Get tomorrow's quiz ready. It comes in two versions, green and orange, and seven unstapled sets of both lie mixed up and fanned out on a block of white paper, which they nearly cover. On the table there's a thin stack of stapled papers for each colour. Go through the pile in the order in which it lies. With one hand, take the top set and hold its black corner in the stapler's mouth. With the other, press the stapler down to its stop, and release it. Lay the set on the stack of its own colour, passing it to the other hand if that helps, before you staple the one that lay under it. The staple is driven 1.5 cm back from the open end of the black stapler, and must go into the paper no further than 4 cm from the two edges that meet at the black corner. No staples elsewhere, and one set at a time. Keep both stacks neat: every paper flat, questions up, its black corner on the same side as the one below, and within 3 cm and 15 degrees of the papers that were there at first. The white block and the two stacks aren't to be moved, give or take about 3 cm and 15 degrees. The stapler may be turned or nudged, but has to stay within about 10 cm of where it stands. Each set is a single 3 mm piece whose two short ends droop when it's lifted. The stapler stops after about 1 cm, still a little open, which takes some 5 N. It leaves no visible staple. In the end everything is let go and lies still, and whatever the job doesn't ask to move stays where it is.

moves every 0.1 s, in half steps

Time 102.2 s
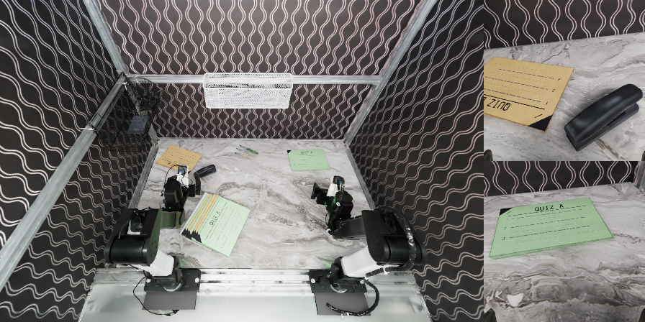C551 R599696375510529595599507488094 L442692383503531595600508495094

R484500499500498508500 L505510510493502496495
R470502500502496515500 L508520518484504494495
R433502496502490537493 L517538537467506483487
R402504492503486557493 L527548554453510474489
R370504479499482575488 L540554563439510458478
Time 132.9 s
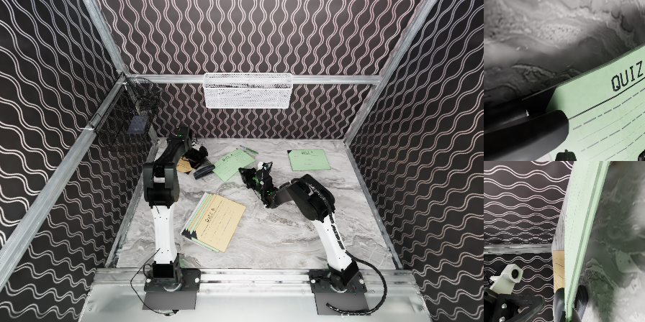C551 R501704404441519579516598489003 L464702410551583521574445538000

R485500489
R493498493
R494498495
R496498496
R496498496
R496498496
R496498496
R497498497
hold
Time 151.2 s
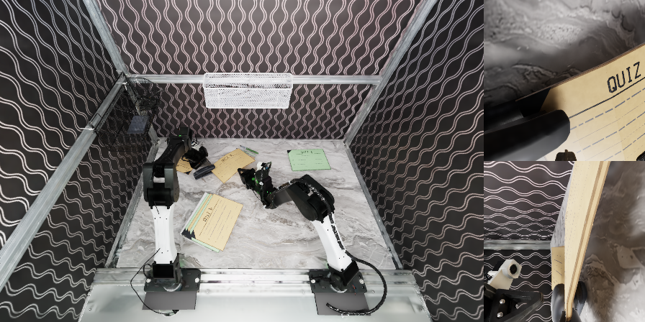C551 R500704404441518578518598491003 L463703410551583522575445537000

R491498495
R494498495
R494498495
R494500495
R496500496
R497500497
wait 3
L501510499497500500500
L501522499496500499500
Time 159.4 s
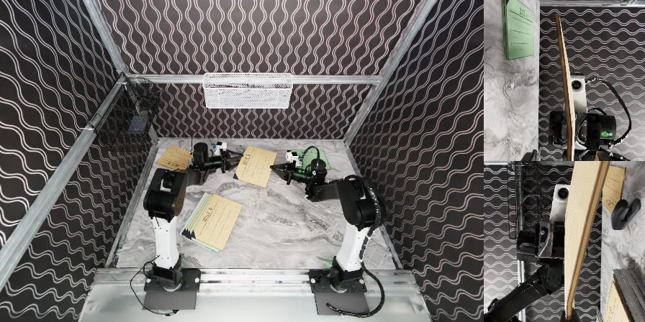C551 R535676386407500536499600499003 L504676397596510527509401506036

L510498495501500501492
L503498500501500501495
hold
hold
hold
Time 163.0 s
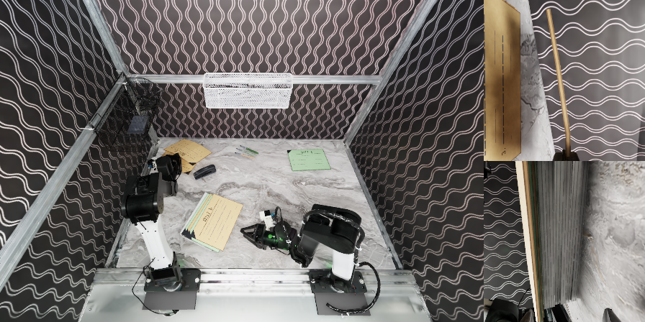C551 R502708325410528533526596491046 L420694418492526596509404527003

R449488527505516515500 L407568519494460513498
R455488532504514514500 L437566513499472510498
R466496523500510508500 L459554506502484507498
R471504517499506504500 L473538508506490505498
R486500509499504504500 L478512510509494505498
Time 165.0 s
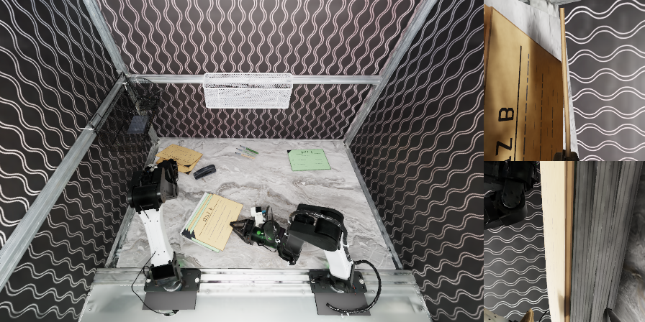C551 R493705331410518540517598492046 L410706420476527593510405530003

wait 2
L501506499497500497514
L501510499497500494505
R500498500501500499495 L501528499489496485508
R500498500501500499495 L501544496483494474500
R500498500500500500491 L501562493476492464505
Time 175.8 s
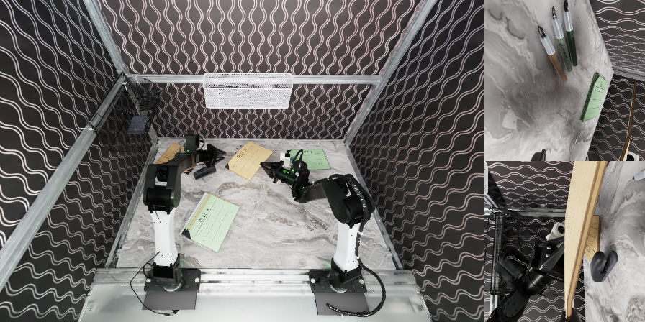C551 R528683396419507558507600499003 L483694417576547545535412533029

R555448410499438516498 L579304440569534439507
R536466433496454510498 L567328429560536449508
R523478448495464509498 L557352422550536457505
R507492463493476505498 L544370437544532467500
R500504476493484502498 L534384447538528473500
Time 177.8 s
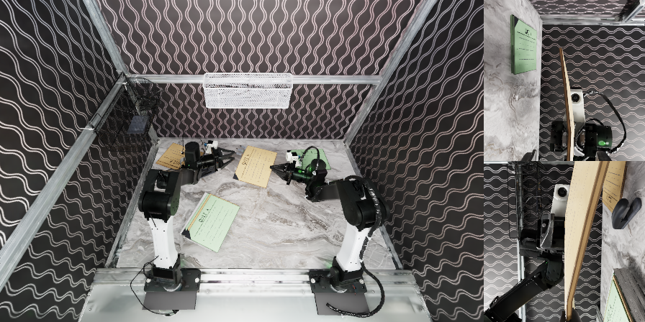C551 R534676386406500535500600499003 L494676401593510535509401507038

L499504501
L499506501
L499504501
hold
hold
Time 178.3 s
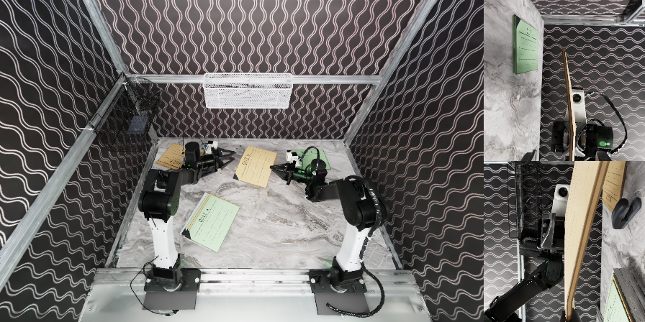C551 R534676386406500535500600499003 L494676401593511535509401507038

hold
hold
hold
L511500494501504499500
L524498489501506499500
L541498478501510499500
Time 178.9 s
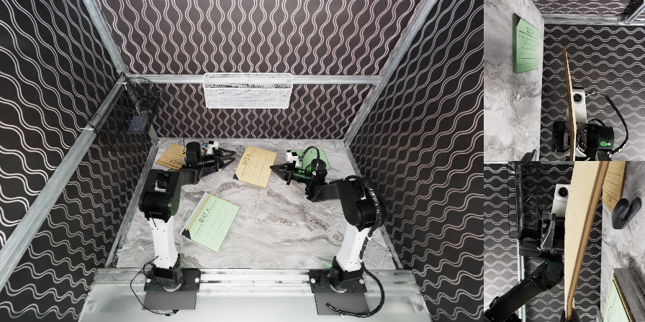C551 R534676386406500535500600499003 L495676401593511534509401507038

L554500471501514499500
L550498472501514499500
L540498477501510499500
L522498488501506499492
L508498494501502499492
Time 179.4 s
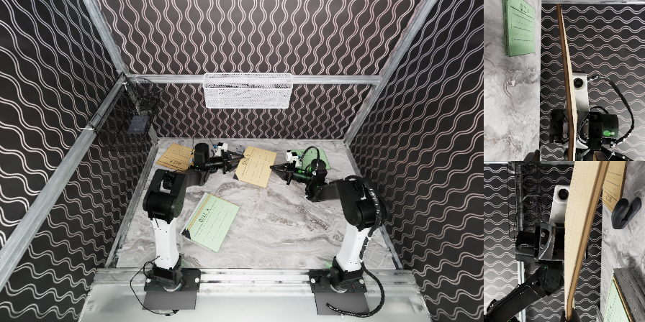C551 R534676386406500535500600499003 L505676396596511527510401507035

L501498499501500499495
hold
hold
hold
L499498499500500500470
L499500499499500499470
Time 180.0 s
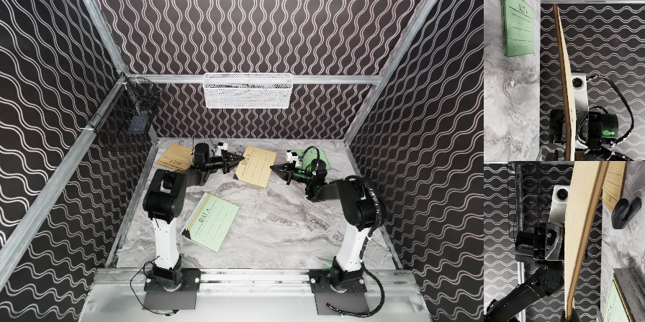C551 R534676386406500535499600498003 L505676396596511527510401506008

L499502499499500499488
hold
hold
L499504499
R499502501501500499534 L499504499
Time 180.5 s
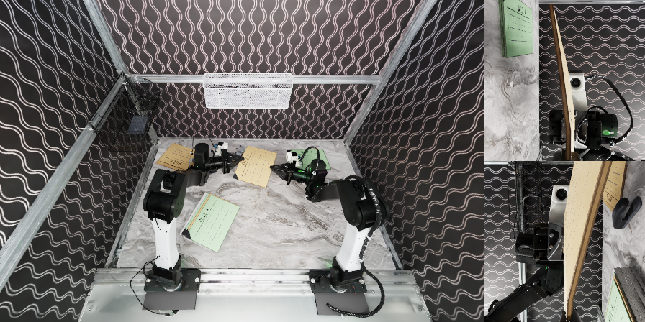C551 R534676386406500535499600498003 L505676396596510527509401505004

R499502501501500499534 L499504499
R499500501501500499522 L499506499
L500506500
L500504500
L500504500
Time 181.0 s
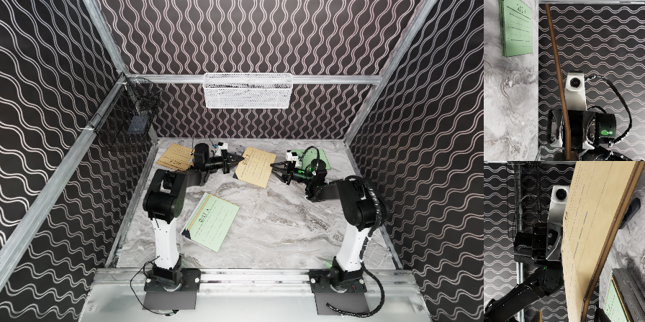C551 R534676386406500535500600499035 L505676396596510527509401506003

R513500498 L489504503
R524498492497500497500 L478504507
R525510469494502492500 L447506514499490501498
R521520444489502485500 L415506525500480503498
R484524423492504479507 L373508536502454504498
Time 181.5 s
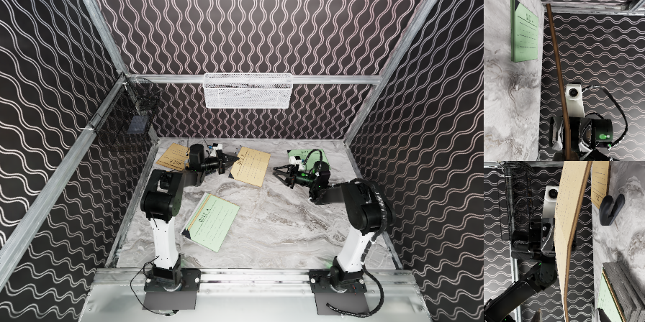C551 R538679381407506537505600494037 L497678398594512533509401510003

R452530422496508475507 L351502543506432505498
R424544412496510475507 L338494545512420508498
R416558408495512476500 L335484550516414509498
R425556407499516483500 L331482552516412509498
R434542413507520490500 L327484551513412509498
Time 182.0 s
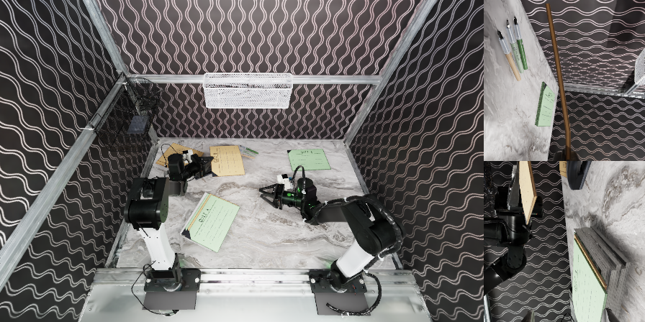C551 R521690358409523535520597489045 L466683404567518572509402516003

R438536414511522497500 L323488550512410511498
R441528416511524502500 L320490547510410512498
R441526416509524508500 L321498543509412514498
R444532416506522508500 L319504538506412514498
R444528425505520510500 L325522535502416518498
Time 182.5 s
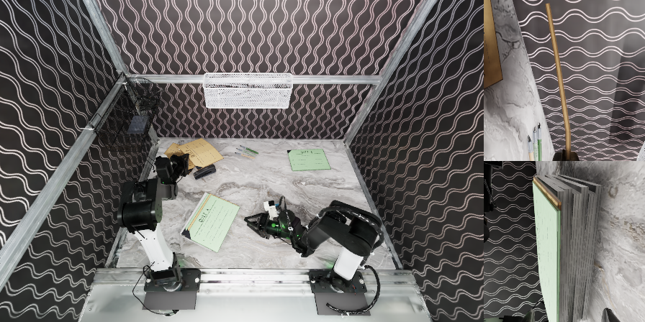C551 R508703335411529536527596489045 L438685411525521594508402520003

R442520436505516513500 L330546532495420520498
R443504470505516515500 L351564533492432520498
R442492499505516518500 L370566530492442520498
R440474527505516521500 L408560521495458517498
R446474535505514518500 L437552516501472514498
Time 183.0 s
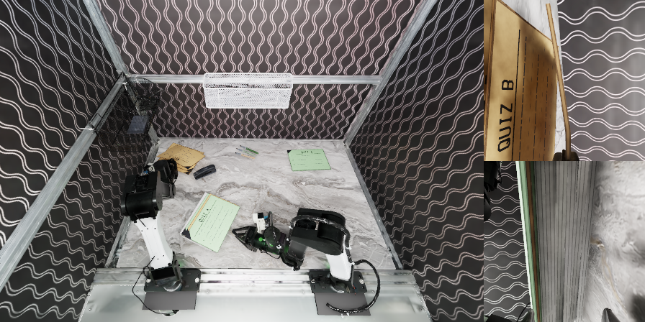C551 R494709326412526539524597491045 L414701415484531594507406533003

R457484529504508514500 L460538512506484511498
R464492522502506510500 L472526513509490511498
R478486512500504508500 L477506514510492509498
R488474508501504511500 L478500510506492508498
R494478503500504508500 L479500508505494507498
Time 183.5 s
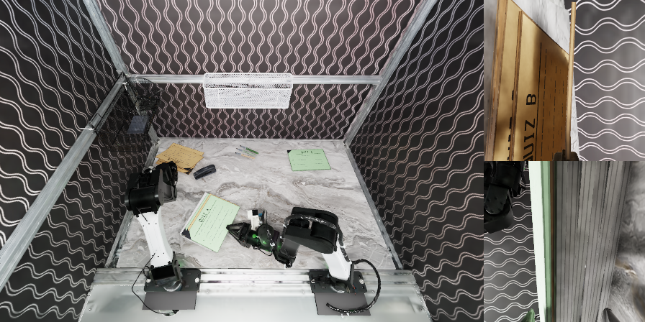C551 R489708329412522542520598492045 L412706416481529594507405531003

R494480503500502508500 L480498507505494507498
R496480502500502508500 L482498508505494507498
R496480502500502508500 L482500508503494508498
R496480502500502508500 L483500506503496506498
R496480502500502508500 L489498503
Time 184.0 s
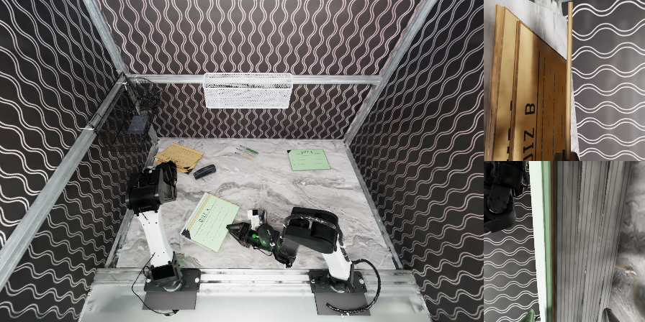C551 R489708329412522542520598492045 L410706417479528594509405530003

R496480502500502508500 L492498500
R496484502500502506500
R497486500
R497490500
R497490500
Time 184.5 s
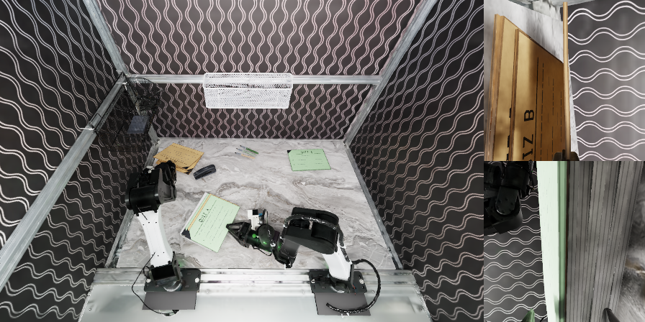C551 R489706330412519543517598492045 L409706417477527594510405530003

R499494501
hold
hold
hold
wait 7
L503504500497498497514
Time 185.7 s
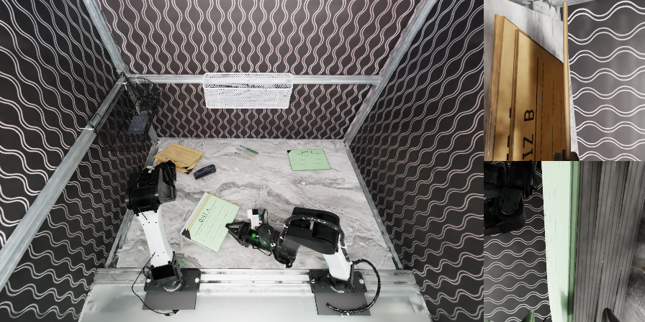C551 R489705330412518543517598492045 L409706417477527594510405530004

L501508499496498496505
L503526497489496485508
L503544494482494475500
R500500500500500500490 L501560493474492466500
R500500500500500500490 L501570490471488460500
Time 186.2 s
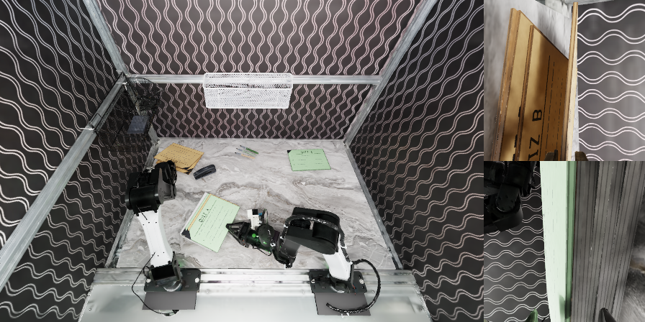C551 R489706330412519543517598492038 L409708418478533592500406534012

R500500500500500500460 L506546476477490469500
R500500500500500500464 L509522460486494479500
R500482500500500500485 L522510425488498486500
R504482498497500494500 L532496397487500491500
R507452507497502494500 L559458397474514490495
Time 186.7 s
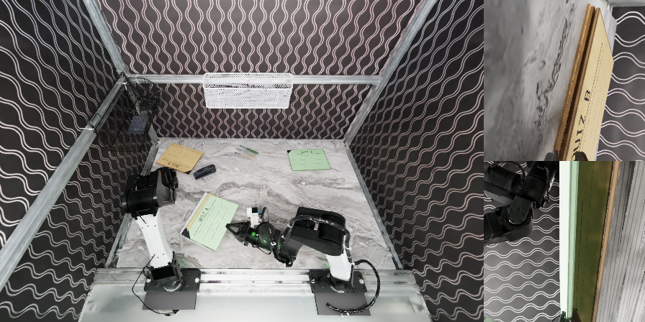C551 R488700330411515543514599493003 L411713406479545587490411544011

R512430514497502494500 L584430411460530491495
R527440554500512497497 L602426450450554501500
R537452593501520501497 L617452469441574511500
R546482631503526503497 L621510489431588516494
R548494644505528507497 L620550487426596519494
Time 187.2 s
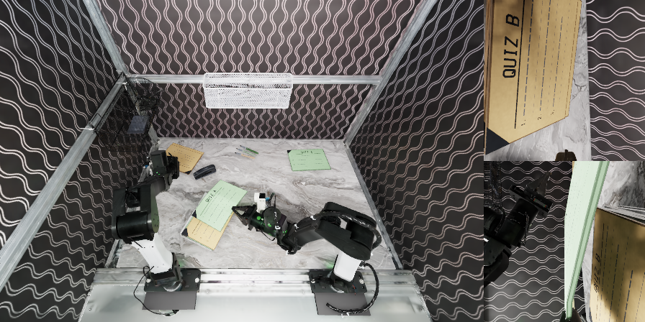C551 R495688347418514556512599492003 L426691407503558582513419557000

R547494645509528508497 L616564479430602518500
R542500644510526507497 L618566472433604515500
R544512642509526502497 L620550457442606507500
R545520644506526500497 L619528452450608501500
R545530644506526497497 L621516450462602495500
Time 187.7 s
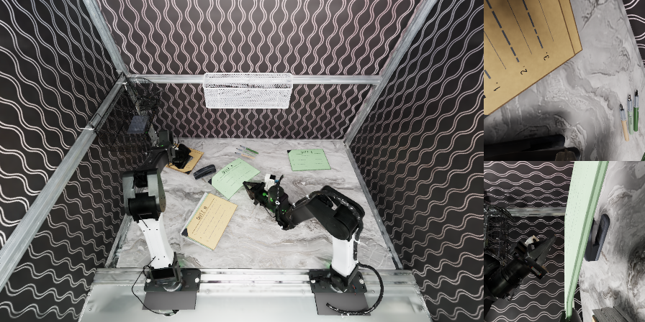C551 R507691378433513573509599491003 L443694414536577552556437554000

R546536642505526494497 L621508453468594490500
R541542637504524493497 L615532451470572492500
R535546631502524491497 L607550451471552496500
R504550603498514490497 L584560446472530501500
R478556575495506490497 L562556456475518504500
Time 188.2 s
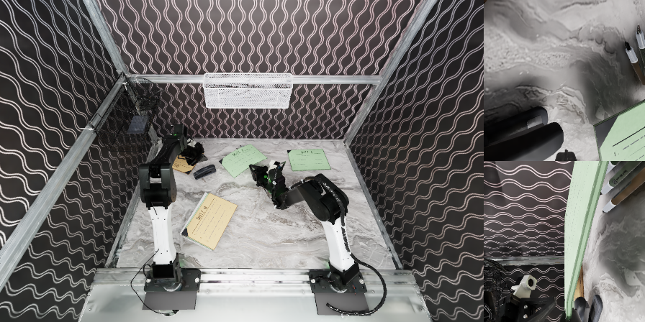C551 R514697406446513583511599491003 L461699414552581529572441535000

R467554543492502490497 L535534464482508502500
R461552522492498490497 L516520471486504504500
R473540506494498492497 L507514474487502502500
R483530501 L506512473487502502500
R494522500 L506512473487502502500
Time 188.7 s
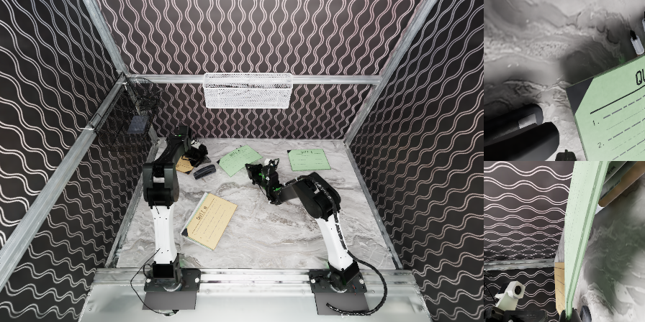C551 R509702410446519582515598487003 L463701413552581526574442535000

R496518502 L506512473487502502500
R494514503 L504512474487502502500
R494514503 L502510480490502502500
R496512502 L502508486494500500500
R497504500 L504504493
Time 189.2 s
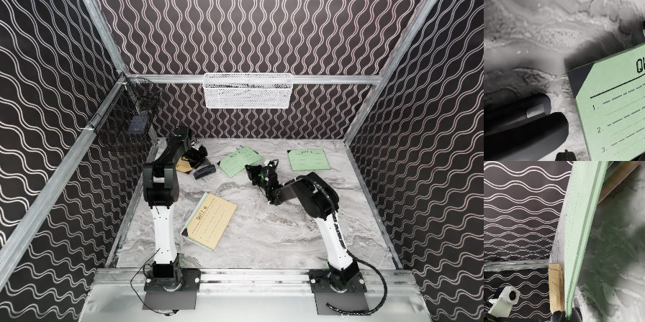C551 R509705410447521582516598486003 L463702410551583522574444537000

R497494500 L504504496
R496488502 L503498500
R496488502 L501496501
R499492501 L501496501
L500496503
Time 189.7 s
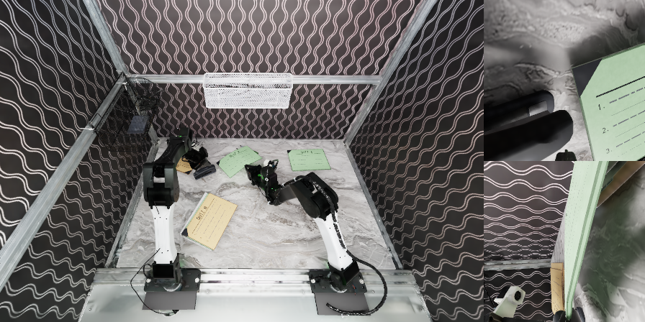C551 R509704410447519582516598487003 L463704409551583521574445538000

L500494503
L500490506
L500492506
L500492503
L500492503
